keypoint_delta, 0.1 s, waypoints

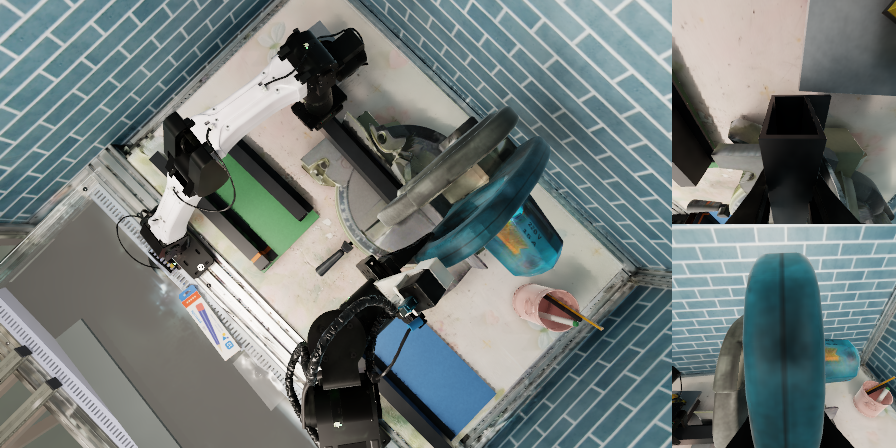R 127 468 -12, 75 17 64, 65 1 -76, 30. L -33 794 273, 5 100 -6, 74 1 67, 30. Camera 909, 0 100 5, 100 0 0

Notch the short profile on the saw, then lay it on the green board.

R507490501475507525520508475 L498500500481500479525500519
